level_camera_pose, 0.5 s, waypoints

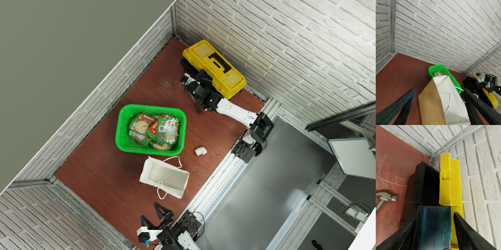R 66 1228 475, -5 51 86, 44 -76 48, 61. L -156 1051 -174, -60 21 77, 63 -47 62, 88. Camera 1443, 0 98 17, 100 0 0
R517807369495551586544424548061 L461763207440521577563453562088

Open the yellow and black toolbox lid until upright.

R524791375483557580564445553057
